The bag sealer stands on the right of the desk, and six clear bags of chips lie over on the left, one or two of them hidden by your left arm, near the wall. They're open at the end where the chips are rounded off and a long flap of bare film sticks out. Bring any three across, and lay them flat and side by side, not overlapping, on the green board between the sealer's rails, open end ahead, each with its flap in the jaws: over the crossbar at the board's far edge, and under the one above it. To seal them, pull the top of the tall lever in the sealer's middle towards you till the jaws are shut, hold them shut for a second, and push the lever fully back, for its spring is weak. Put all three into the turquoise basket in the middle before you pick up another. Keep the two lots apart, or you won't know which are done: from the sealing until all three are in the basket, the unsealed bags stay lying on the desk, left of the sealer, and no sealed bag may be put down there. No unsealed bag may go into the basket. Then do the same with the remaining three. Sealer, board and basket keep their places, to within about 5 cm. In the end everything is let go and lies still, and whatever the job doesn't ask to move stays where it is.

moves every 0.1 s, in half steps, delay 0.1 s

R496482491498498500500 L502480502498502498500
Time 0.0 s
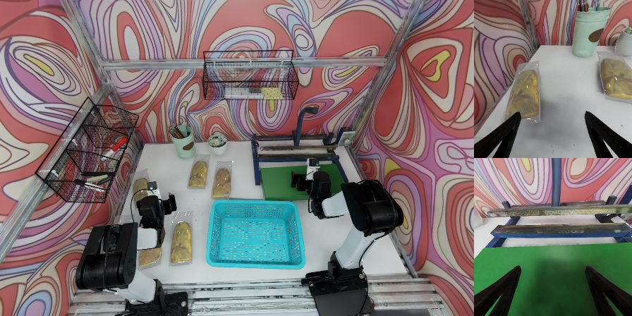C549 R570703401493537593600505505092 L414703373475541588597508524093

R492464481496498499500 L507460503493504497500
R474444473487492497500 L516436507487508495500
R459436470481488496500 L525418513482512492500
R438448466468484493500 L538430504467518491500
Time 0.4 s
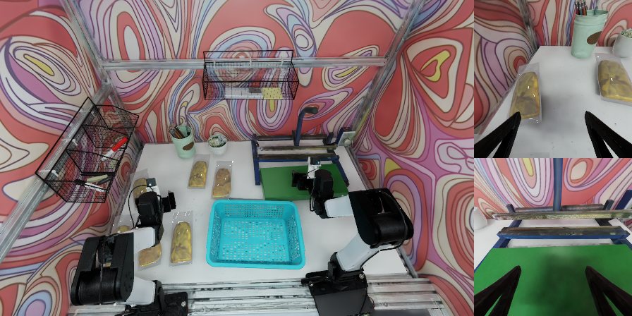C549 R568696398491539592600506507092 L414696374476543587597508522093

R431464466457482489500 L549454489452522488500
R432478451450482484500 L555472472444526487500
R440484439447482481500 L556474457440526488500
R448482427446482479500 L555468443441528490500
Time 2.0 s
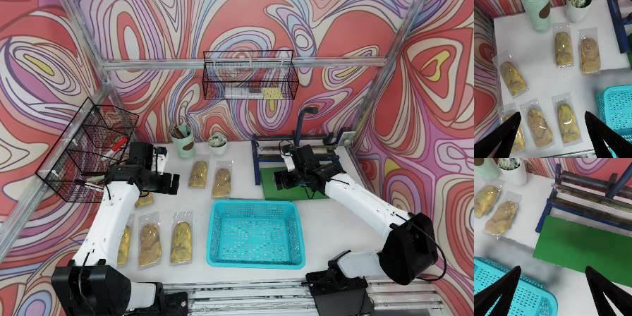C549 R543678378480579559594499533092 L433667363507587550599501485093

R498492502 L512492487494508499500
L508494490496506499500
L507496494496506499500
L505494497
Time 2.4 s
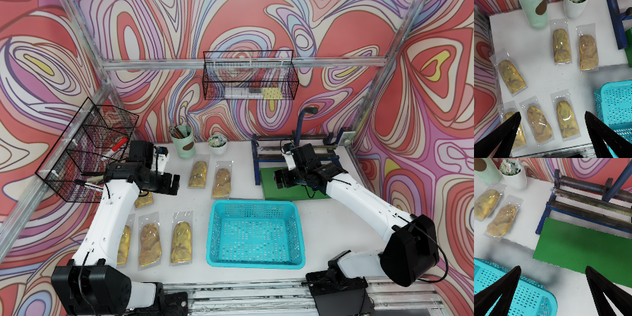C549 R543677379480578560595499533092 L433666362508588547599500483093

L505494497
L505494497
L503496497
L502496500
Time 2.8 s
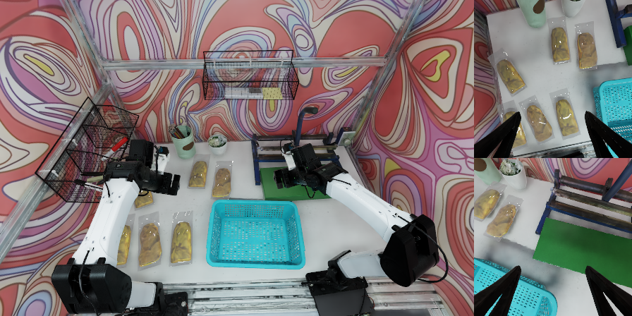C549 R543677379480578560595499532092 L434666361509588546598500482093

hold
hold
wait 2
R481506514498504498500 L507522486498494500500
R463512526496506499500 L514544470496490501500
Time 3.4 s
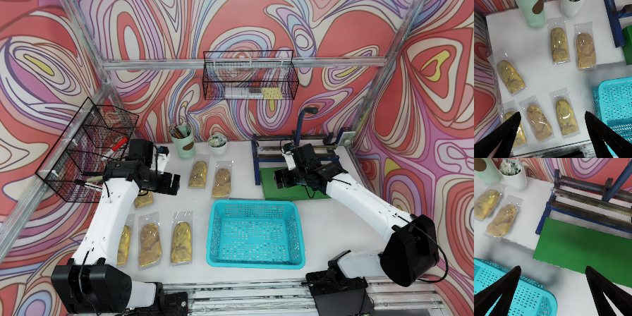C549 R543677379480578560595499532092 L434665361509588546598500481093

R443518539493510497500 L519566453492484502500
R434524543493514497500 L513568448495478503500
R436522543496516499500 L509558455500476502500
R435524541496518499500 L506558460502474502500
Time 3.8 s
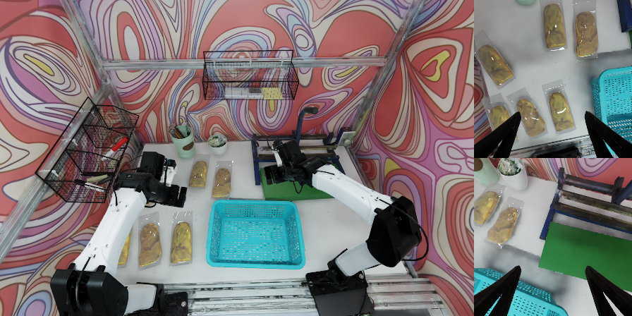C549 R534679384483580558596499530092 L439676353508592539598498483093

R435524539496520499500 L504560460502472502500
R430526538496520499500 L506562460502472502500
R429532532496522499500 L504564460502472502500
R432540525493522497500 L502562461502472502500
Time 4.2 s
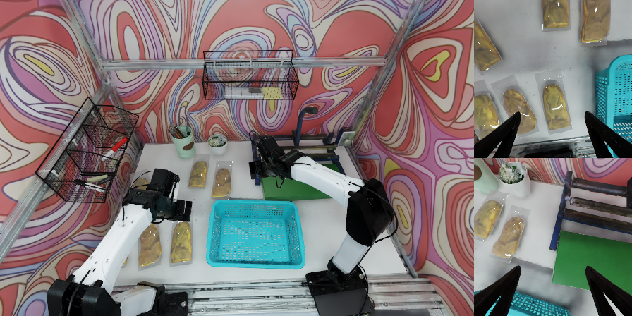C549 R521682391486580558597500523092 L442687344505593536600499491093

R433544523493522495500 L500562461502472502500
R458536513495518495500 L495542475504478501500
R459538511495518495500 L495544475504478501500
R455540510497518495500 L494548471507478503500
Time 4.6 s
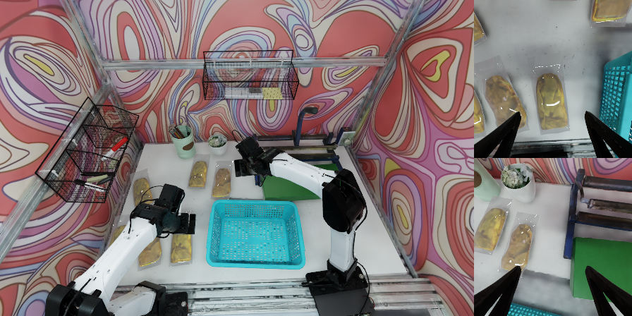C549 R509687396490581558599501515092 L444697337502594533600499498093

R436544516497520495500 L497562458502478502500
R452544506496516493500 L493548469502480502500
R457550501494516491500 L490522490506482501500
R459552499496518491500 L489506504509486502500
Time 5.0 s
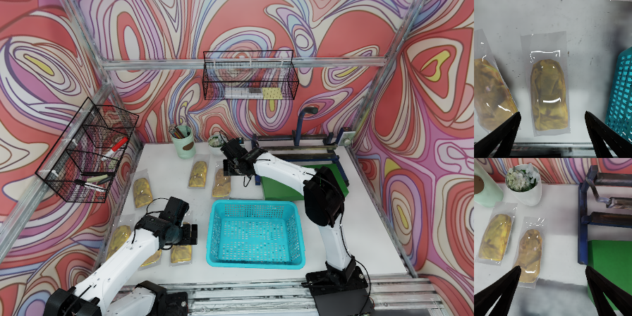C549 R498691398493581558600502509092 L445705330500595531600499504093

R448552505498518492500 L489502506509490502500
R458552497498516490500 L490504502505492503500
R470554492496514491500 L489506498505492503500
R482546494498514490500 L489506498503492505500
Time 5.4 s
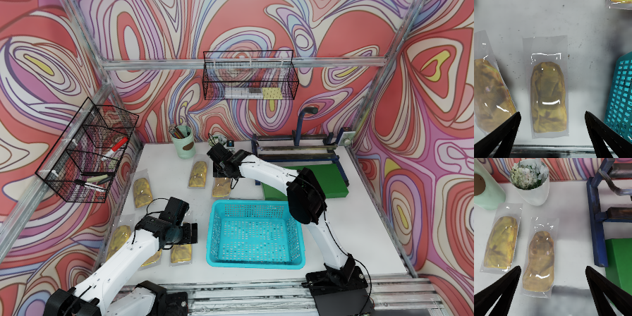C549 R488696400496581559600503503092 L445705331500594533600498506093

R483540498500514490500 L489504498503494503500
R485540495500510490500 L494502501
R490542492497508488500 L496500501
R496540491497508488500
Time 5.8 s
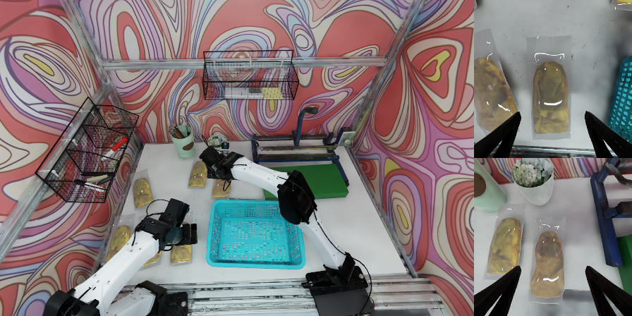C549 R482698400498580560600504498092 L444705331498594534600499509093

R499536494497508488500
R499534494497506488500
R498536492497506488500
R500536492497506488500
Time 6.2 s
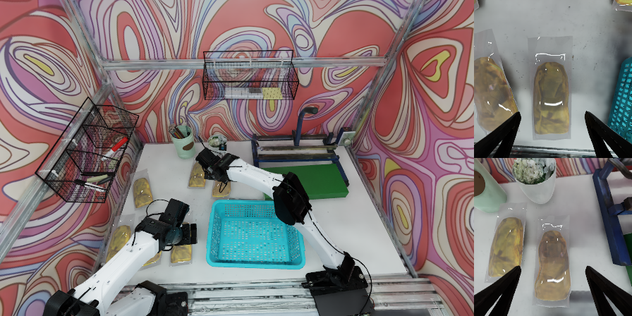C549 R480700400500579561600504495092 L443705331497594534600500509093

R504536491497504486500
R509532492497504486500
R513530493497502486500
R513526493497502488500
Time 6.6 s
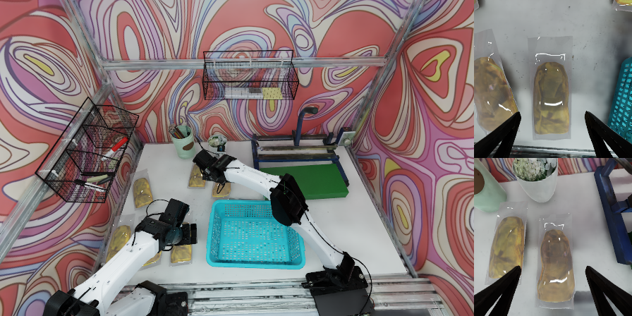C549 R478701400501579561600504494092 L443705331497594534600500509093

R513526493497502488500
R513528493497502488500
R511526494496500489500
R509522494496500491500
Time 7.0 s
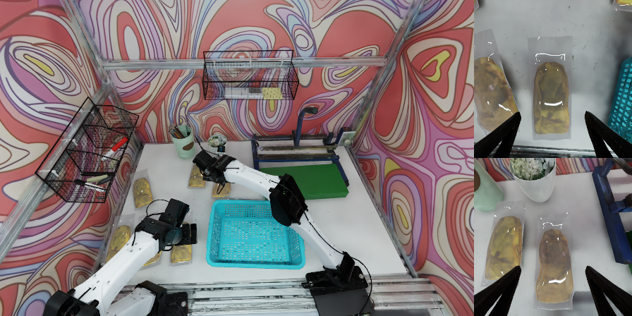C549 R479703400503580561600501493092 L443705331497594534600500509093

R505510497
hold
R497490503
R496492501
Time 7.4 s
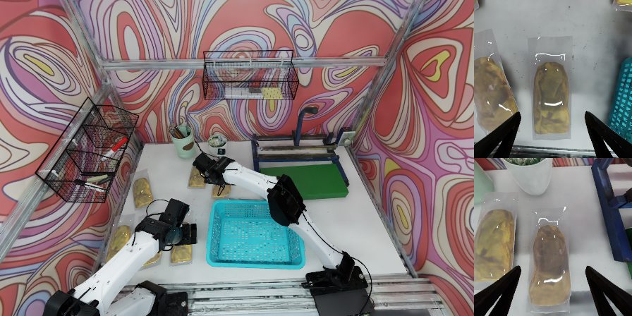C549 R480705399506580559600498493092 L443705331497594534600500509093

R498496500
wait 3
R498512498 L498514500
R496524499 L496526501
R494544499 L495546503
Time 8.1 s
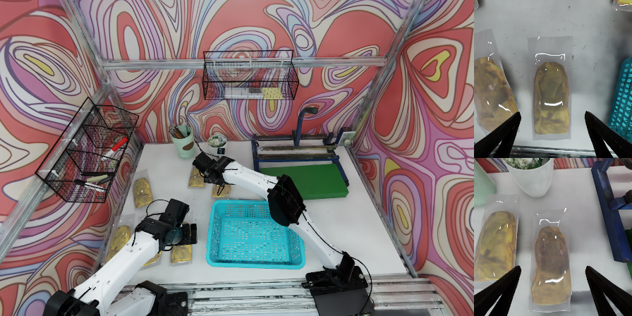C549 R480705399506580560600498493092 L443706331497594534600500509093

R496560501 L495552507
R496564501 L496548511
R498560502 L499540515
R497550505 L501530516
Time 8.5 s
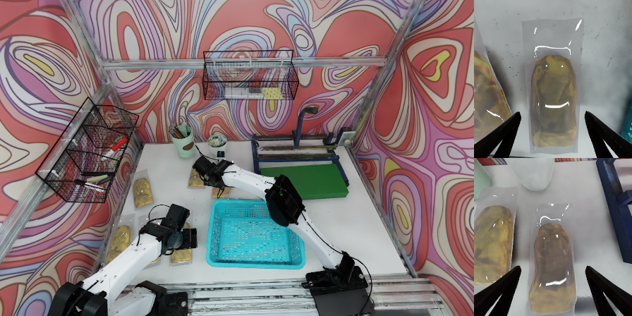C549 R479710399506580559600498494092 L442713330497595532600500510093

R499542504 L501528516
R499538506 L501524512
R501538504 L500524510
R503540503 L500522508
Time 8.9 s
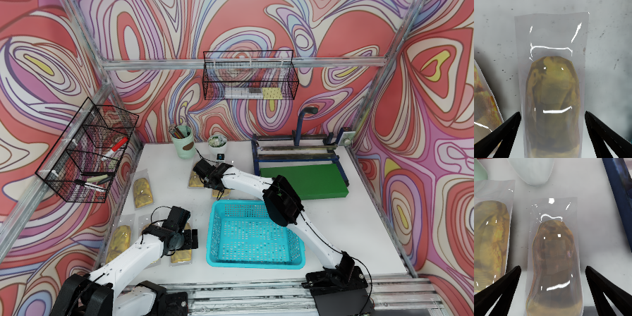C549 R479714400505580560600499494092 L443717331497594534600499509093

R505542503 L500524508
R507540503 L497522507
R507532503 L497516507
R507528503 L497510505
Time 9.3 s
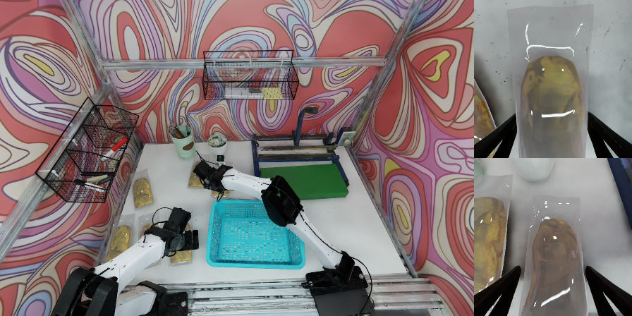C549 R478717400505580560600499494092 L443720332497594534600499509093

R507524503 L499506504
R506524501 L498506500
R506524501 L498506500
R506524501 L498508498
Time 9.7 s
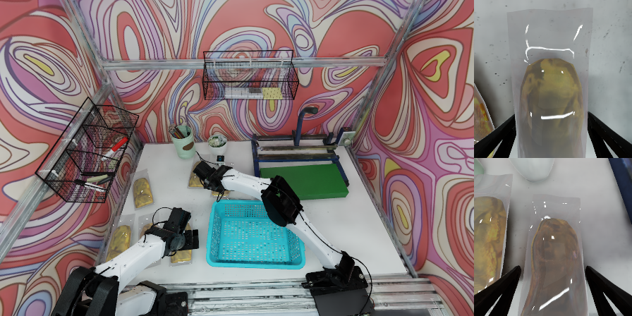C549 R478717400505580560600499494092 L443720332498594535600499509093

R506522501 L498506498
R504516499 L498504498
R500506500
hold
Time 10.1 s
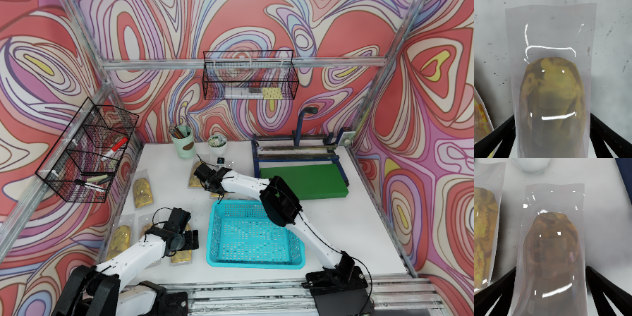C549 R479720400506580560600498493092 L443721332498594534600499509093

R498496500
R498496500
R498496500
R498496500
R498496500
R498496500
R498496500
R498496500
R498496500
R498496500
R500496500
R500496500
R500496500
R498496500
R498496500
R500496500500500502460 L500500500500498500460
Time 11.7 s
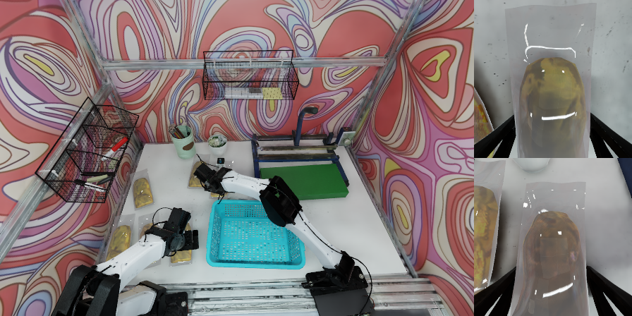C549 R479721399505580559600498494092 L443721332498594534600499509093

R500498500500500500460 L500500500500498500460
R500498500500500500460 L500500500500498500460
R502498500500500500460 L500500500500498500460
R502498500500500500460 L500500500500498500460
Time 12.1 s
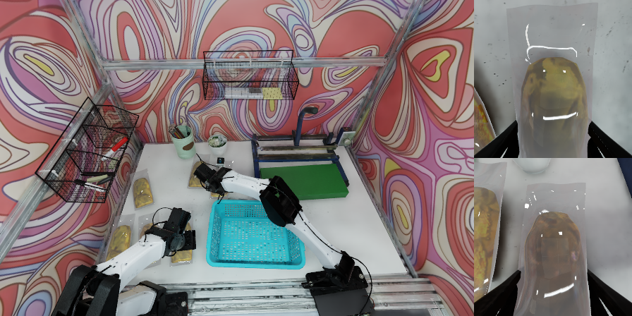C549 R478720400505580559600498494077 L443721332498594534600499509073

R502498500500500500460 L500500500500498500460
hold
hold
hold
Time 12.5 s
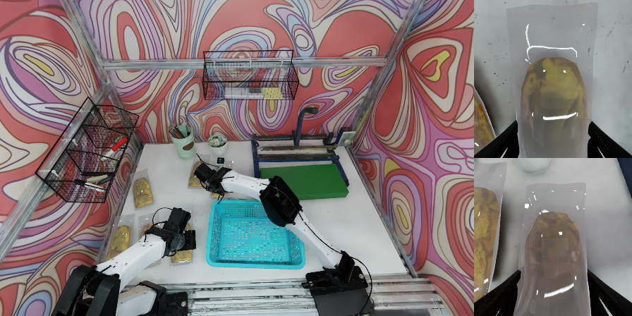C549 R478720400505580559600498494077 L443721332498594534600499509073

hold
R503472497 L500478502
R507446494 L501456504
R531420491496500501490 L505432525502502502490
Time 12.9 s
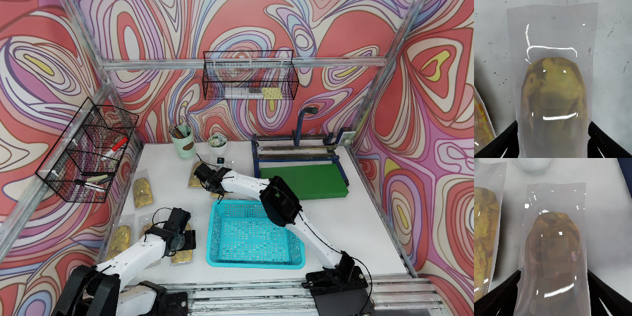C549 R479720399505580559600498494077 L442721332497594533599499510073

R551394489494500501490 L511410553508502500490
R570390493495500505490 L516420572511502502490
R582402499495500507490 L516442574509502502490
R585430498493498506490 L513464571505502505490
